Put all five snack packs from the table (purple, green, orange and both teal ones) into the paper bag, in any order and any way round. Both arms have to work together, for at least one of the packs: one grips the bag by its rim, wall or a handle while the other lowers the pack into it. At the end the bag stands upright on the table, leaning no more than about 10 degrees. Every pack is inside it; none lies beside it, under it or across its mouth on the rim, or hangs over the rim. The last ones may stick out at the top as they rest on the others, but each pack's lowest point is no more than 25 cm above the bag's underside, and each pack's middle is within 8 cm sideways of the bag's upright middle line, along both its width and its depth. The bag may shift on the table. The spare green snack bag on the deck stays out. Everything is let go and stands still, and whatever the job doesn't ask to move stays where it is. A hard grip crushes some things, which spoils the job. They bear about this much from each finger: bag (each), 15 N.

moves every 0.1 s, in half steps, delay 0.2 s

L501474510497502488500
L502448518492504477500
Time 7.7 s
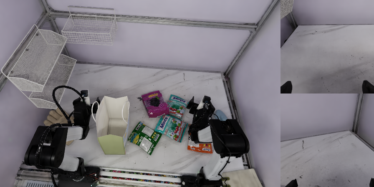C558 R588709375538513592592505462093 L426714376494531595599513502093

L506414524491506467493
L510394521492508461493
L518406502484510457489
L523422486474512456493
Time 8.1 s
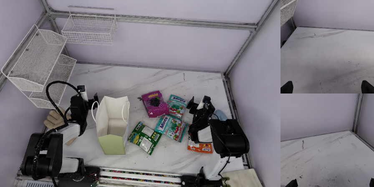C558 R588709375538513592592505462093 L426701380499531595600501501087

L529420469472514452490
L534408457472516452493
L539400442471518450490
L544398432471520450493
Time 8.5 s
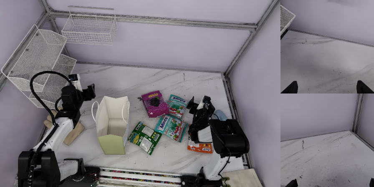C558 R588709375538513592592505462093 L428687379509536593598483497076

L549402417469520451490
L552406407467520451493
L551408395467522451489
L548410387468520453493
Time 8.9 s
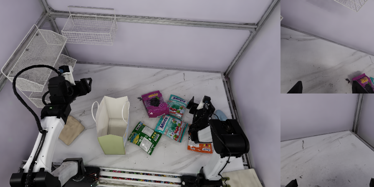C558 R588709375538513592592505462093 L434668371525540588591460492063

L545418375468520457489
L544422367468520459492
L536442372471516467493
L532462385473514472500
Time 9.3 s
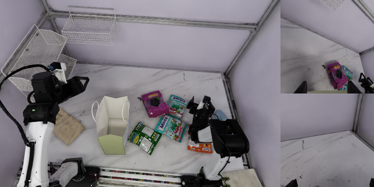C558 R588709375538513592592505462093 L440651357541542581580441490049

L529480403476512478500
L525488419480508482500
L519490444487506487500
L520494452491504489500
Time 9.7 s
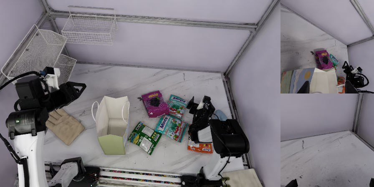C558 R588709375538513592592505462093 L444644340550545574571430494045

L520494460495504490500
L523496462497502492500
L521496466497502494500
L517502470497502494500
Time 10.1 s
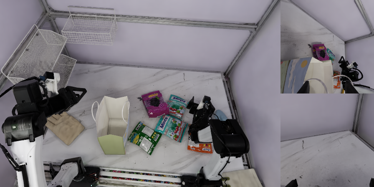C558 R588709375538513592592505462093 L446643335552545572569427496045

L510504479
L508508481496498496500
L510506481
L507504485
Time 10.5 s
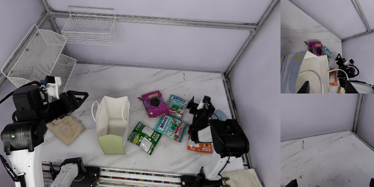C558 R588709375538513592592505462093 L449643331555544571567426495045

L503502490
L499500494
L498500496
L500498496
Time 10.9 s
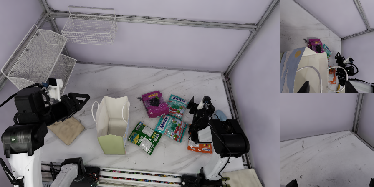C558 R588709375538513592592505462093 L450644329555545571566425496045

L500498496
hold
hold
hold
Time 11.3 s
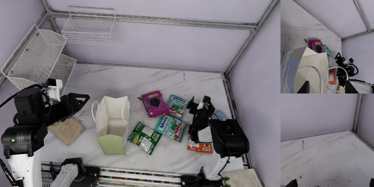C558 R588709375538513592592505462093 L450644329554544571566425496045

hold
L512518497
L524538494498500500500
L530544497
L525534510502492498500
L518522524506488497500
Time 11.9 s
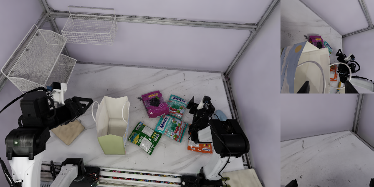C558 R588709375538513592592505462093 L454650326557547567567426496045

L517516533508486497500
L507500531510486499495
L500490526510488497495
L494482521510490497495
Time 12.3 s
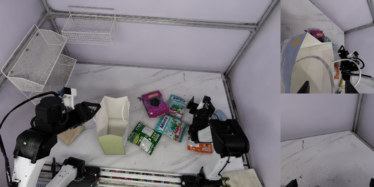C558 R588709375538513592592505462093 L459656326557548566567426497044

L497488516508492497495
L499490512506496499495
L499492510506496499495
L499490508506498499495
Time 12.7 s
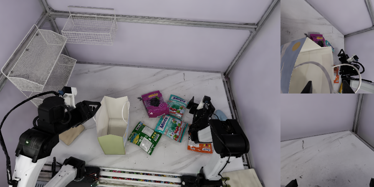C558 R588709375538513592592505462093 L459656329555547569567426498035

L499492508504498500495
L501492506504498500495
L501492506504498500495
L500494504502500500495
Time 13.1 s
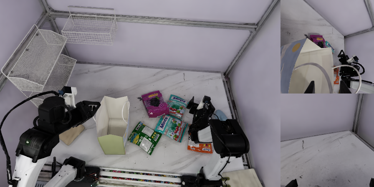C558 R588709375538513592592505462093 L459656329554546570567426498029

L498496504502500500495
L498498502500500500495
L500498502500500500495
L500500500500500500495
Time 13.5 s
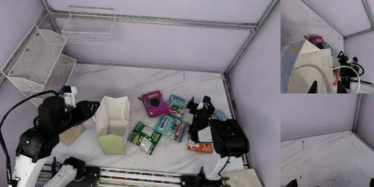C558 R588709375538513592592505462093 L459655329554545571567426497022

L500500500500500500495
L500498500500500500495
L500498500500500500495
L500498500500500500495
